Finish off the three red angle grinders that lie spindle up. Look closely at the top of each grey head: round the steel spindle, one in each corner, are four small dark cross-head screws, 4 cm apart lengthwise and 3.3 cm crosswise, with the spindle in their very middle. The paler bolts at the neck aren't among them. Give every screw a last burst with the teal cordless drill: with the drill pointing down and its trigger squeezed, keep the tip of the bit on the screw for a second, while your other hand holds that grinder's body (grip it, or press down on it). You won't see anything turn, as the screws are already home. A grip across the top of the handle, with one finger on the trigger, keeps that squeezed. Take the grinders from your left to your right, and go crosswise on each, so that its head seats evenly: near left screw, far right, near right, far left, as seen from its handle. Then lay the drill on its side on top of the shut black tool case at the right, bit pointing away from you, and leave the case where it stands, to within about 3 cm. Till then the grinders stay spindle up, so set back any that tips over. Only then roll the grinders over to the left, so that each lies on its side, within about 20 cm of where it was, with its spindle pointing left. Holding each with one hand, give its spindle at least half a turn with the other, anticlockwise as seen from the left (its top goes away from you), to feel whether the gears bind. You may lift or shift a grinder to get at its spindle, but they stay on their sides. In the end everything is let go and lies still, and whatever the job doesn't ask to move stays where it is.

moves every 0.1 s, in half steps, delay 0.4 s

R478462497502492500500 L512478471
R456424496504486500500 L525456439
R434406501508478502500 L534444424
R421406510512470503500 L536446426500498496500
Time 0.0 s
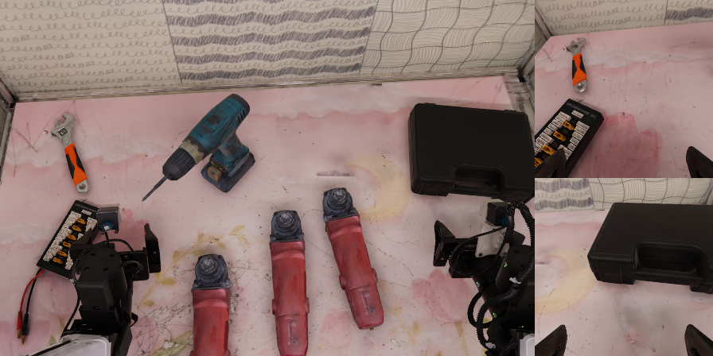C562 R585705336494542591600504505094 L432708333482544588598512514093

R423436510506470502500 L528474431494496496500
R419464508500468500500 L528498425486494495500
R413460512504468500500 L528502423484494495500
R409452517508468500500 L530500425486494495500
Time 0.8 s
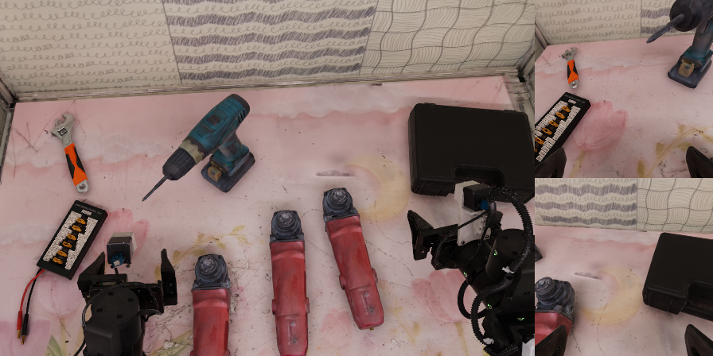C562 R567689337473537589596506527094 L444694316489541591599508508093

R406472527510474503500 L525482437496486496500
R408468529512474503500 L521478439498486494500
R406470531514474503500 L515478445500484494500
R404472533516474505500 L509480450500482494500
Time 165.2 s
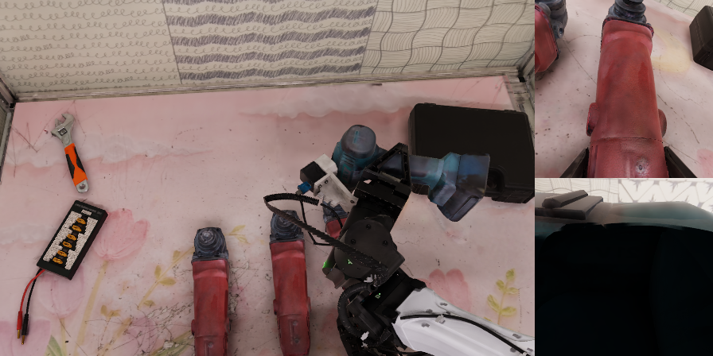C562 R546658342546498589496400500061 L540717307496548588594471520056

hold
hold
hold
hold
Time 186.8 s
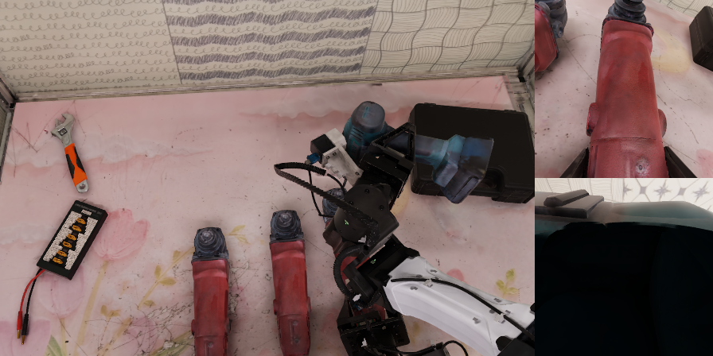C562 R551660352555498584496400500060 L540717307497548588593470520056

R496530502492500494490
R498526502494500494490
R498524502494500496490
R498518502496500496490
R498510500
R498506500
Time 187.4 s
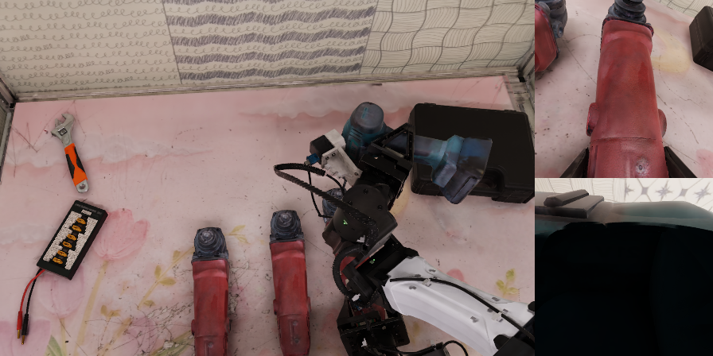C562 R551661352555498584495400501060 L540717307497548588593470520056

R498502500500500498490
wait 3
R498504500
R498504500
R498506502
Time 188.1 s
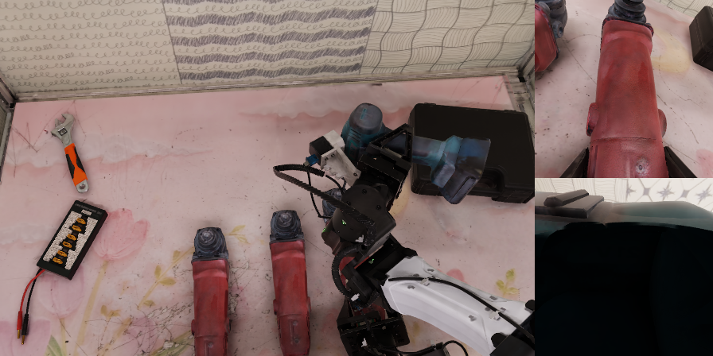C562 R551661352555498584495400501060 L540717307497548588593470520056

R498506502
R498506500
hold
hold
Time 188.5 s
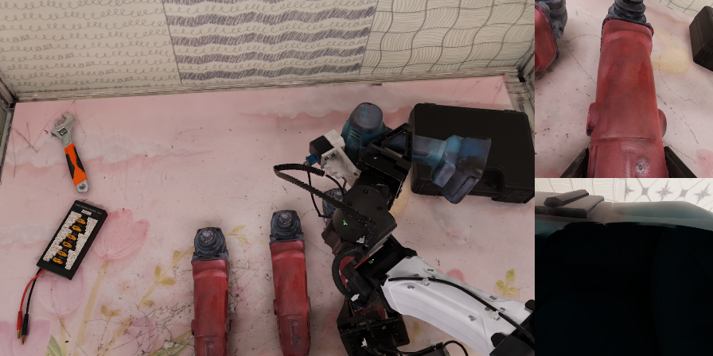C562 R551661352555498584495400501060 L540717307497548588593470520056

R508488502502502502490
R518472505506504506490
R526454501510504509490
R530438496511506511490
R534428492515506513490
R539414486517506515490
R537406482519504515490
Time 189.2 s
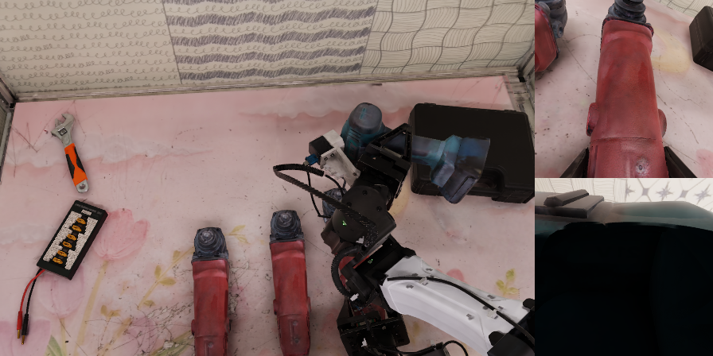C562 R551661353555498584495400501060 L540717307497548588593470520056

R533406480519504517490
R527418477517502515490
R523432477513502513490
R519450473510500509490
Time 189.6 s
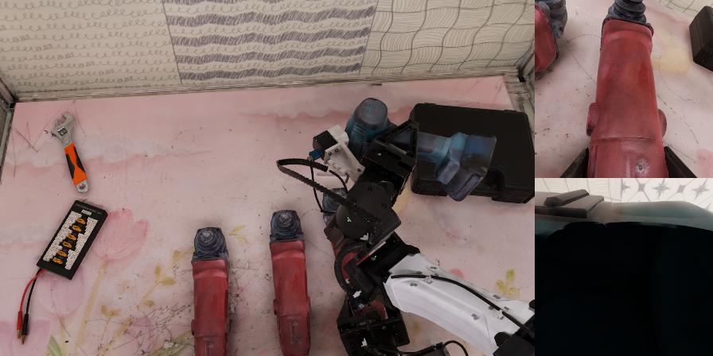C562 R552658353556497583496400499060 L540717307497548587593470520056

R514462469508498506490
R510474462504494504490
R508486456500494502490
R500494454498492500490
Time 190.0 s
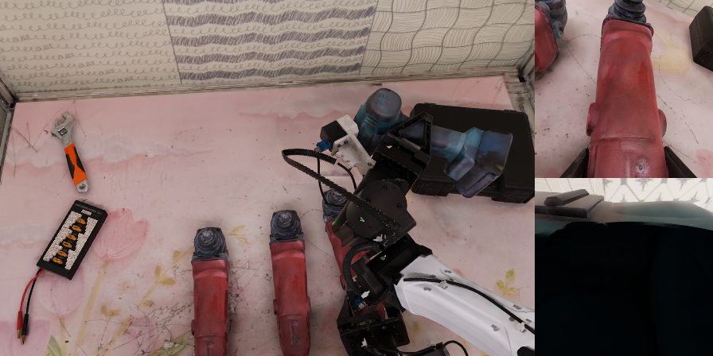C562 R554651351556495582500400493060 L540717307497548587593470520056

R496500456498490500490
R496508462496490498490
R498512466496492498490
R501512476496494498490
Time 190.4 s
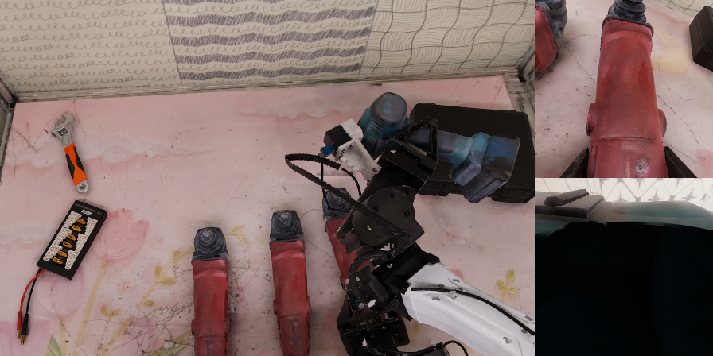C562 R555650348555495583501400493060 L540717307497548587593470520056

R503510482496496498490
R507500486
R509500490
R510506495498500500490
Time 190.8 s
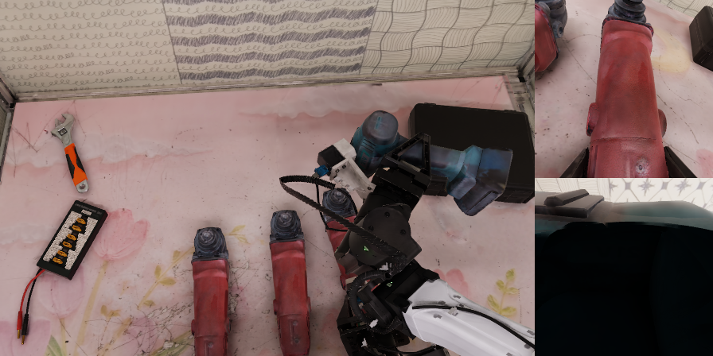C562 R552653343552496586498400497060 L540717307497548587593470520056

R510506495
R512510497496500498490
R514514499
R514516501
R512518501494502498490
R510518501494500496490
R510520501494500496490
R510518501
R510518501
R510518501
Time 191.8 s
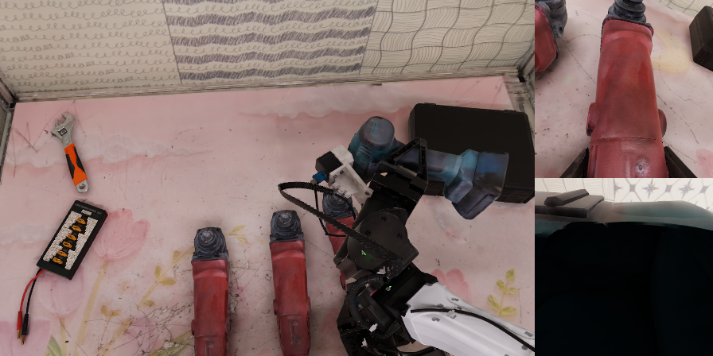C562 R552655343551497586497400498060 L540717307497548587593470520056

R510518501
R508516500
R506510500
R502504500
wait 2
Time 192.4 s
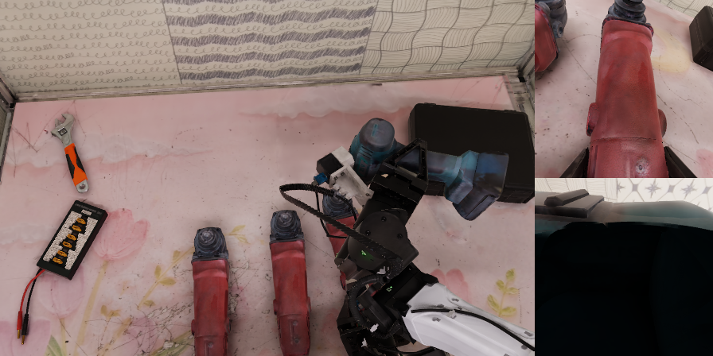C562 R553656343551497586496400499060 L540717307497548587593470520056

hold
hold
R500500500
R500502500
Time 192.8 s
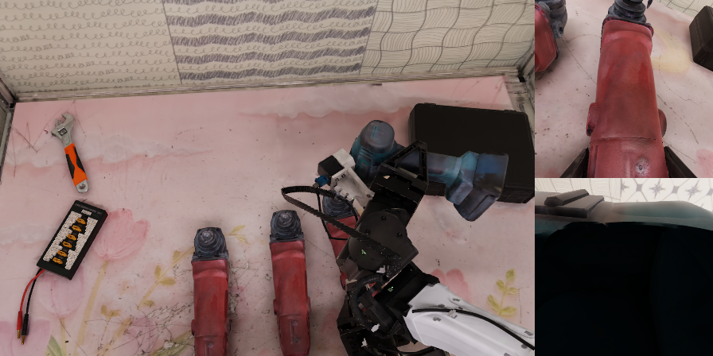C562 R553658343551498586495400501060 L540717307497548587593470520056

R498506502
R498510504498502500490
R496514504
R496516506496502498490
R496516506
R496514506
R496512506498502498490
R496510506
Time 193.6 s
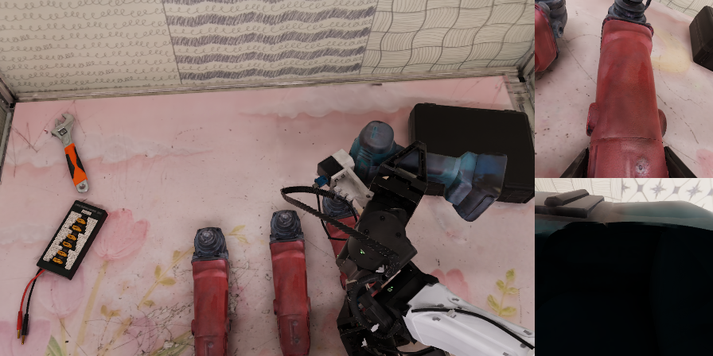C562 R553658343551498586495400501060 L540717307497548587593470520056

R496510506498502498490
R496508504
R498510504498502498490
R498516504
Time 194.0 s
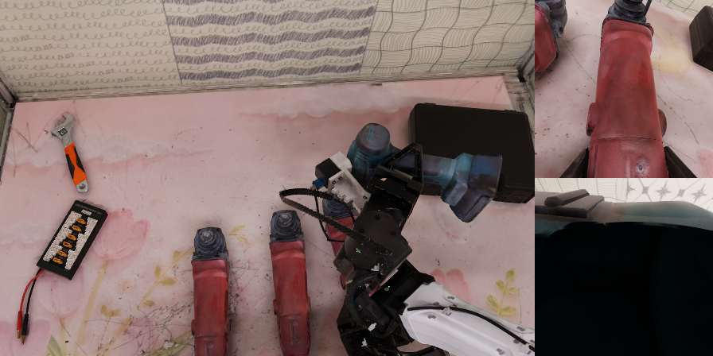C562 R552661344551499586494400503060 L540717307497548587593470520056

R498518504496502496490
R498520502496502496490
R498522502494502494490
R498524502494502494490
R498522502494502494490
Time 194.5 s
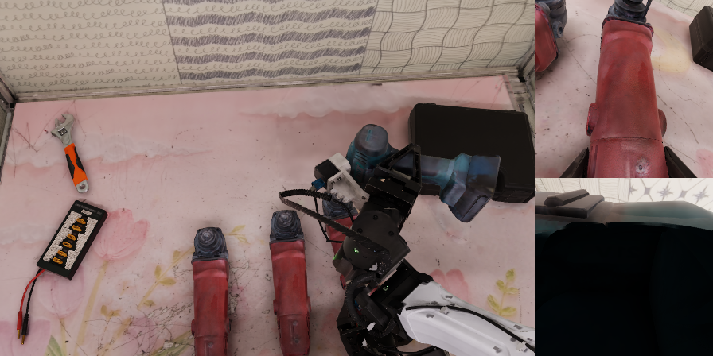C562 R552661344551499586493400503060 L540717307497548587593470520056

R498520502494502494490
R498518502494502496490
R498516502496502496490
R498514502
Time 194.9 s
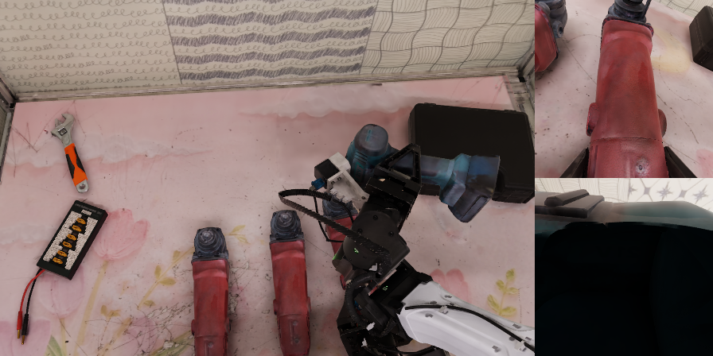C562 R552662344551499586493400503060 L540717307497548587593470520056

R498510502
R498506502498502498490
R498502502
hold
R498502502
hold
R498502504
hold
R498502504
R498502504
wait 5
R506494498502500500490
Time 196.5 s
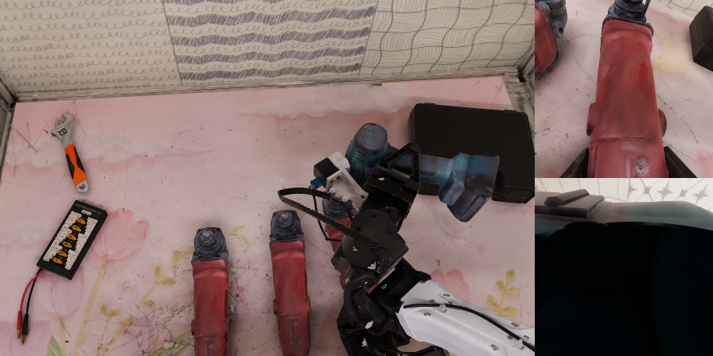C562 R552661344551499586493400503060 L540717307497548587593470520056

R512486497504502502490
R514484497
R514482495504502504490
R514478495506502504490
R514474495506502504490
R523456489510502509490
R531438484513504511490
R537424478517504515490
R541410474521504517490
R538406470523502519490
R532412470523502519490
R523428477519500517490
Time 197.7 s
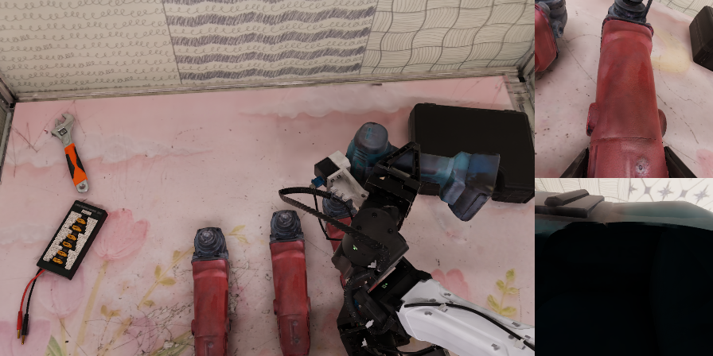C562 R553661345552499586493400504060 L540717307497548587593470520056

R515442485517500513490
R502454498515500511490
R492456508515498511490
R477462517515498513490
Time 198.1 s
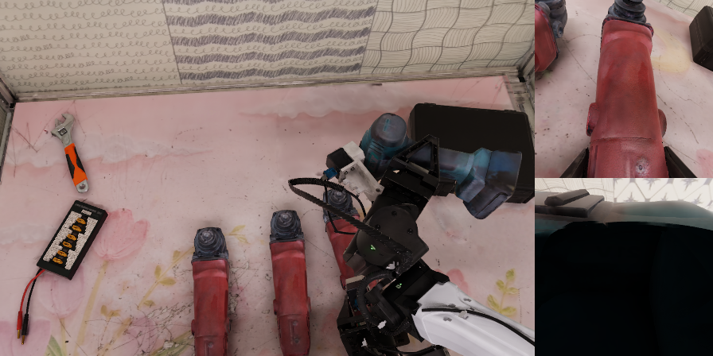C562 R556653343553497585497400498060 L540717307497548587593470520056

R465472524513496511490
R455488524510494509490
R451494521508492508490
R447496513508490508490
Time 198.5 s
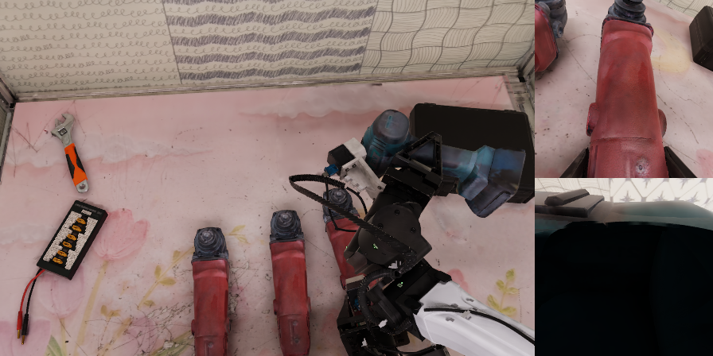C562 R556651343554497584497400497060 L540717307497548587593470520056

R449492509510490509490
R462488504510492509490
R472488503510492509490
R478490501508494508490
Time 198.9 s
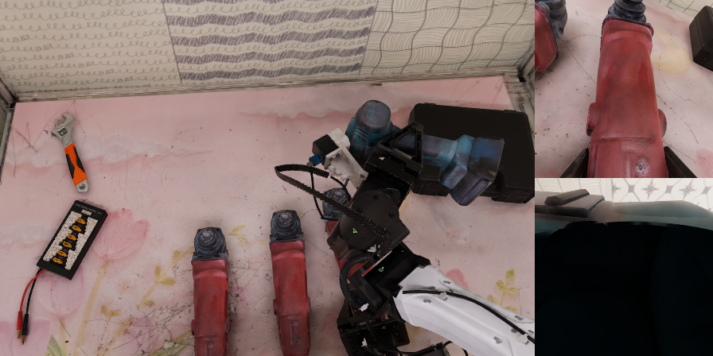C562 R550654348553497585497400499060 L540717307497548587593470520056

R482482499510494509490
R486482499510496509490
R492482500510496509490
R494480498510496509490
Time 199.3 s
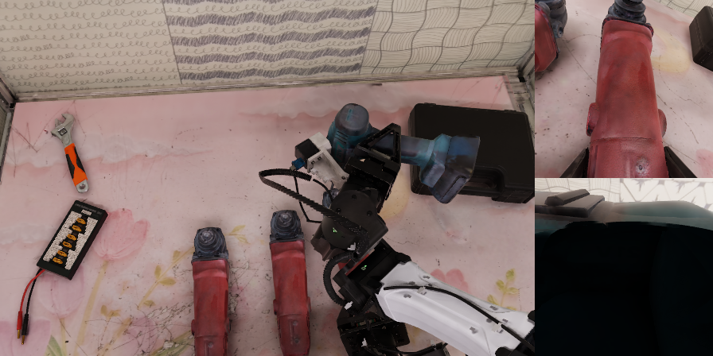C562 R545658350551498586495400500060 L540717307497548587593470520056

R496482498510498509490
R500486500508498508490
R500488500508498506490
R502490500508498506490
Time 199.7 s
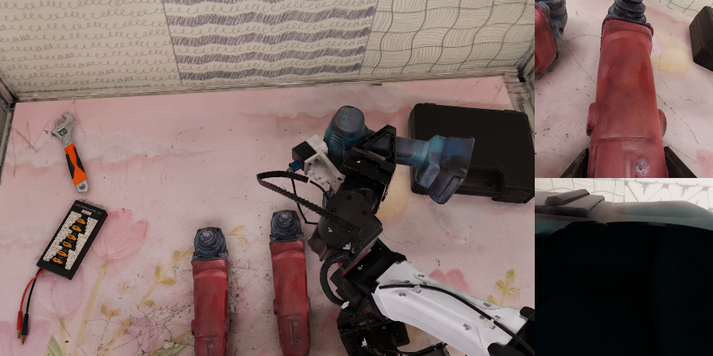C562 R544659351550498586494400501060 L540717307497548587593470520056

R498490500506498506490
R498492500506498506490
R496492498506498506490
R496490498506498506490
R496490498506498506490
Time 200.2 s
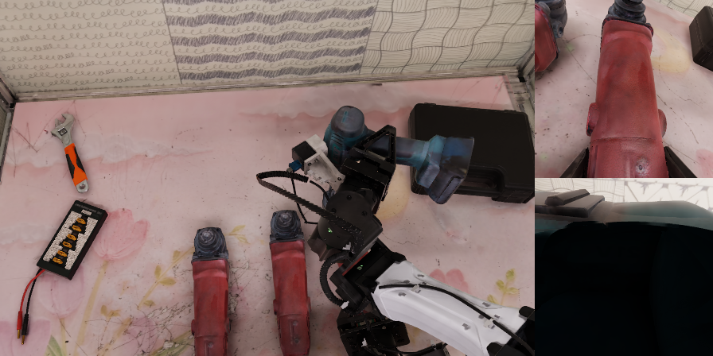C562 R544659351550498586494400501060 L540717307497548587593470520056

R498492500506498506490
R498492500506498506490
R498492500506498506490
R498490500506498504490
R500490500504498504490
R500490498
R500490498
R500490498
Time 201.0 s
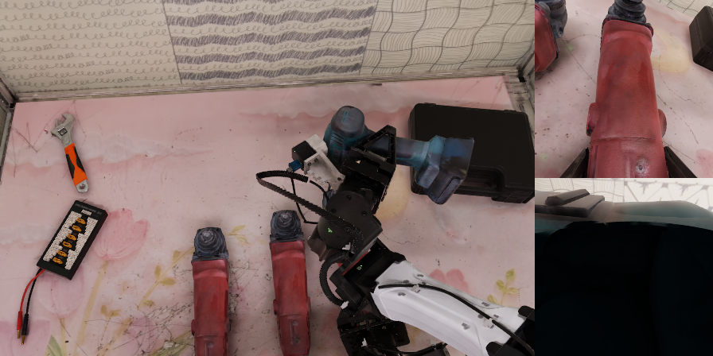C562 R544660351550498586495400501060 L540717307497548587593470520056

R502490498
R502492498
R502492498
R500496498
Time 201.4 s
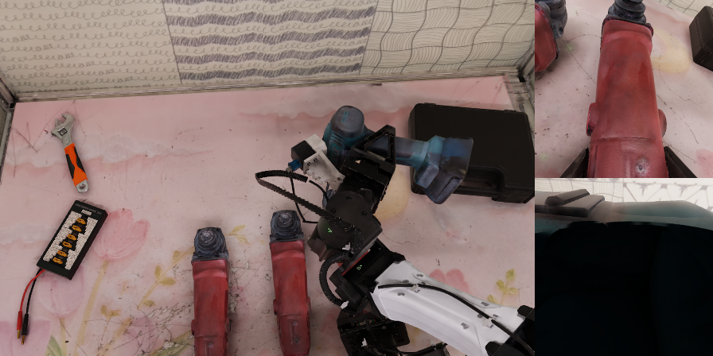C562 R543660351550498587496400500060 L540717307497548587593470520056

R500500498500500500490
R498502500
R498506502
R498508502500500498490
R498510504
R498514504498500496490
R496518504494500494490
R494522506494500494490
R494526506492500492490
R496530506492500492490
R496534506490500491490
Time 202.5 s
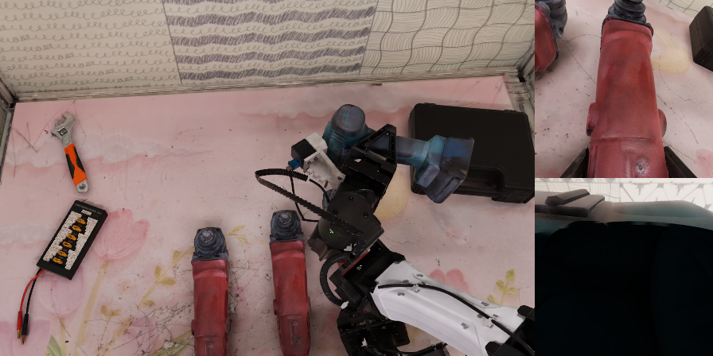C562 R543659351550497587498400498060 L540717307497548587593470520056

R496536504491500489490
R496536504491500489490
R496540504491500489490
R498538502491500489490
R498536502491500489490
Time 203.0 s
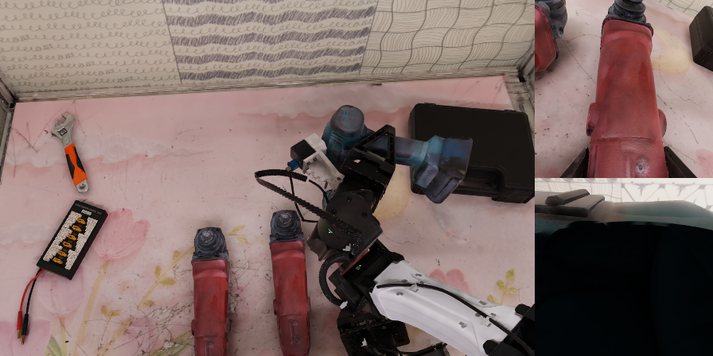C562 R543660351550497587497400498060 L540717307497548587593470520056

R498530502490500491490
R498528502492500492490
R498528502492500492490
R498526502492500492490
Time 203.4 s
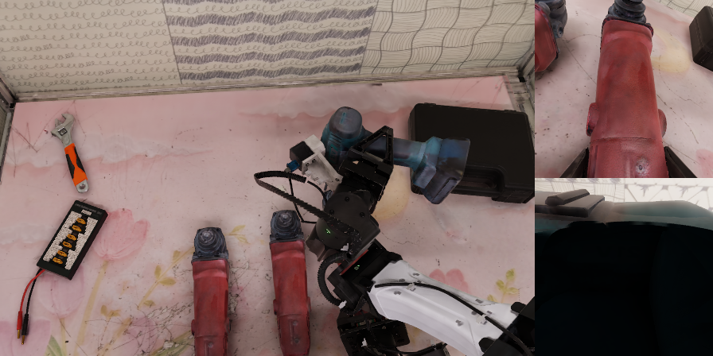C562 R543661351550498587497400499060 L540717307497548587593470520056

R498522502492500494490
R498518502494500494490
R498514502494500494490
R498510502496500496490
R498510502496500496490
R498510502496500496490
R498510502496500496490
R498510502496500496490
R498510502496500496490
R500510502496500496490
R498510502496500496490
R498510502
R498510502
R500506502
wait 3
R492472504506498506490
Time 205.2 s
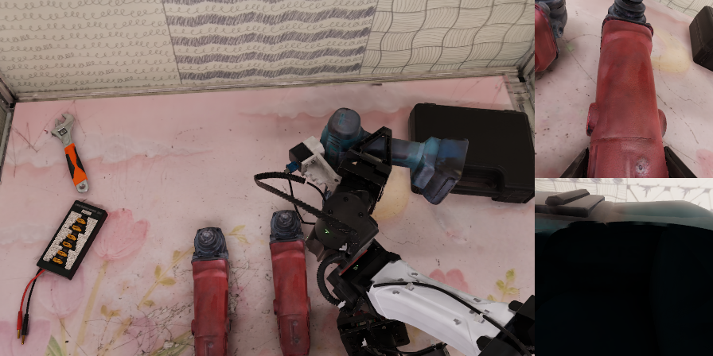C562 R543662352550498587495400500060 L540717307497548587593470520056

R482442507513498511490
R478418507519498517490 L500500500500500500533
R478404505523498521490 L500500500500500500533
R480410499523496521490 L498500500500500500528
R484420497521496519490 L490506497498500506500
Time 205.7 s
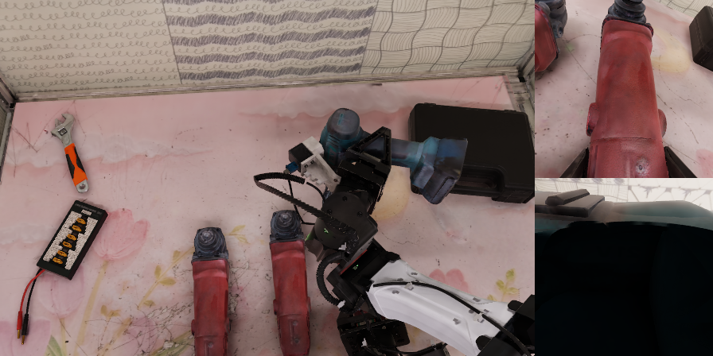C562 R542662352550498587495400501060 L540717307497548587593470520056

R490428495517496517490 L486508495498500508500
R494430494517494517490 L486508495498500508500
R498440494515490519490 L486506495498498508500
R502448494513484519490 L486504495498498508500
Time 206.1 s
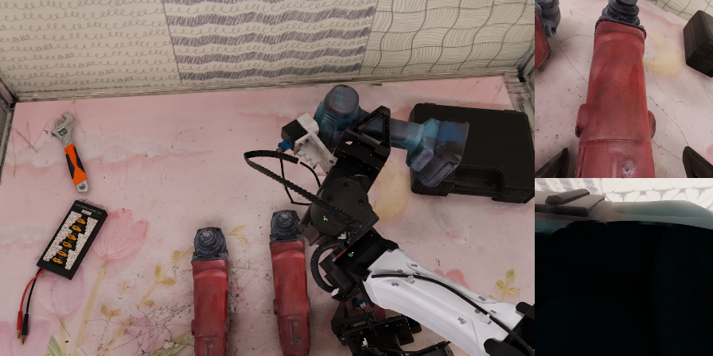C562 R539650354549494587503400492060 L542716308499547588592467519087

R512450495511478521490 L488488495
R524446493511472527490 L492472496
R540448492508470534490 L494436494
R558458495504472540490 L494404494502498494500
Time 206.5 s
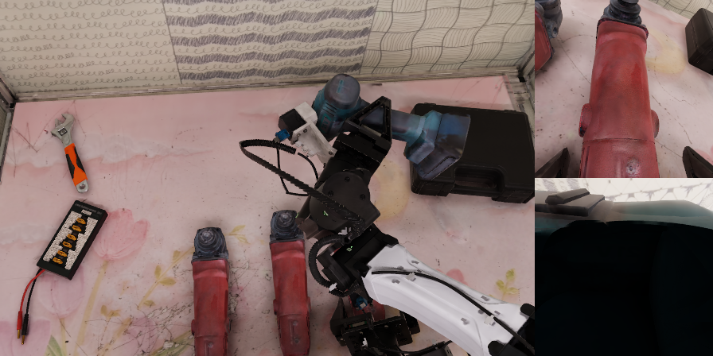C562 R538647355549493587507401489060 L541717308498548588593469519087

R570472498500476546490 L486388491496500502500
R572484500495478550490 L477390485487500511500
R572490498493482554490 L457420476477502525500
R572492496491486560490 L439450471470502537500
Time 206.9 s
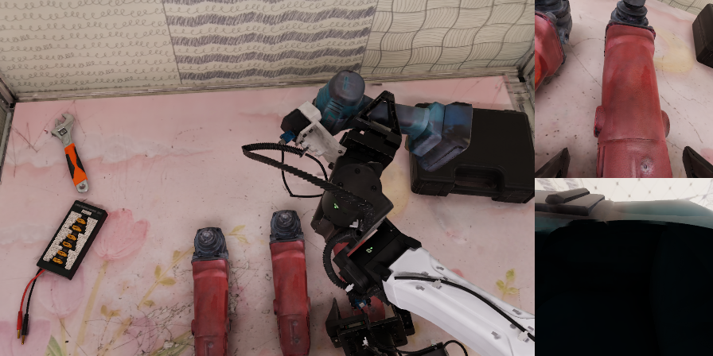C562 R540643355538497593516402490060 L539714307495549587594474520087

R576490494491492564490 L416478464464502546500
R578482494492498570490 L404486463461502548500
R580476494492506574490 L394488462459502548500
R578466494494510578490 L385484468462500546500
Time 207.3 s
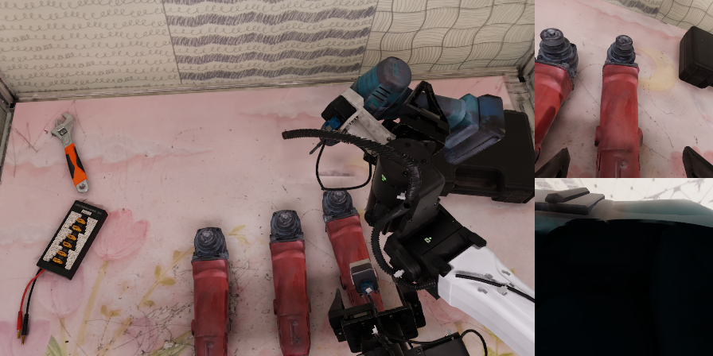C562 R551643358528509596535406498060 L537697306494553584595477521087

R578468494494518580490 L381488472462500544500
R579476492492524580490 L379498474462502546500
R576490494488532579490 L375512476459504548500
R574506498482536579490 L375520480459504550500
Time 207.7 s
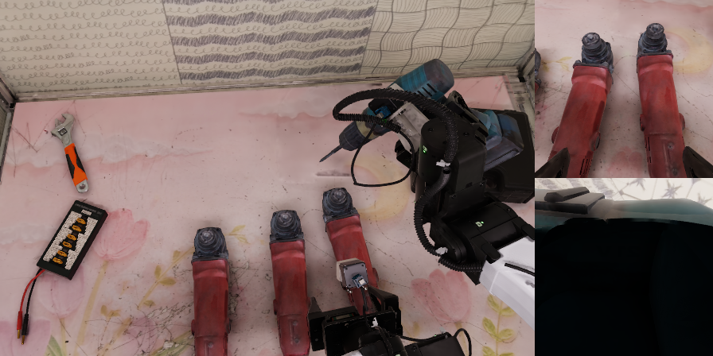C562 R563651359523531592557419513060 L525694300483565574598502521087

R572526504476542581490 L380526488459504550500
R568548510470546581490 L384528494459506548500
R566564507466552580490 L400530503466506540500
R562570503462556582490 L413528508470506533500
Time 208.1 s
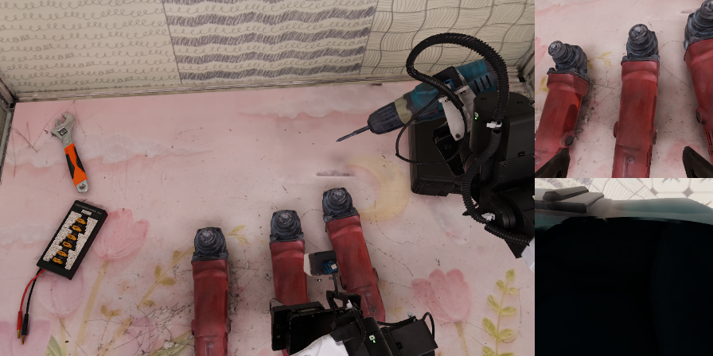C562 R576654359519551584582445514060 L508692298470572562595524519087

R556564499462560582490 L437522511481506521500
R552558497462564582490 L455518512487506513500
R542556494464564576490 L476512507494504508500
R533558490462562570490 L490506503
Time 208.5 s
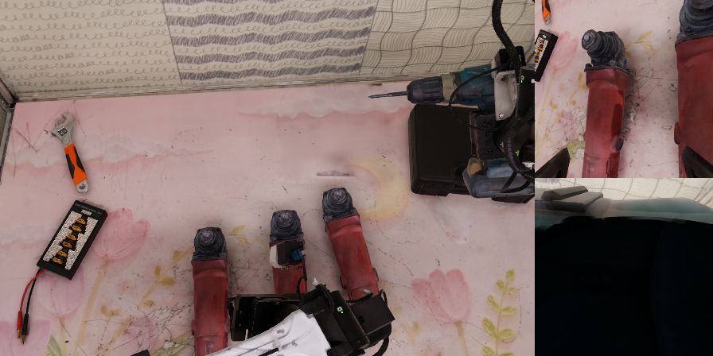C562 R588662361514571569598481500060 L492697299455574549588546512087

R519556485463554560490 L494504500
R507550480465546552490 L494504498
R497534478472534541490 L494502498
R491520476478526531490 L492502498
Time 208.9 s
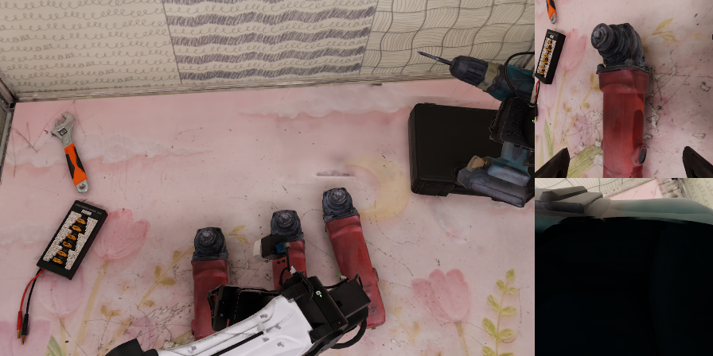C562 R599673364503586551595514471060 L485699301451574545585552508087

R489504477487518521490 L492502498
R489498479491512516490 L494502498
R493496484493508510490 L496500500
R495494484494506508490
